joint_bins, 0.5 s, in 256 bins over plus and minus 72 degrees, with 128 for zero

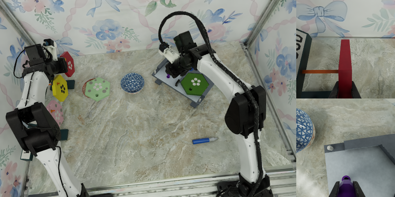R joints 21 132 122 -51 -12 -15, 520 -79 128, 37 35 -86, 62 -78 -5, 19. L joints 15 133 114 -25 15 7, 614 419 132, 74 -8 -67, -3 -100 8, 15. Camera 3 52 853, 47 -2 -88, -9 -100 -2

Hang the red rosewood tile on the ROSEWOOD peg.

128 128 126 129 128 128 0 129 129 129 128 129 129 0
